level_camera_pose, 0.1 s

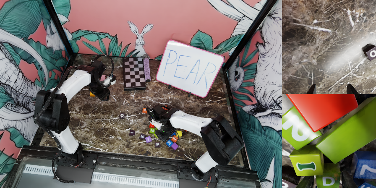R 143 902 299, 0 100 0, 73 0 69, 38. L -195 807 490, 16 99 6, 77 -8 -63, 40. Camera 920, 2 84 54, 100 -2 0
R536725325500600500573500569038 L451702372516599506577492437040

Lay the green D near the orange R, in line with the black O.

R535726325500600500573500569000 L440702379525597500544489411040
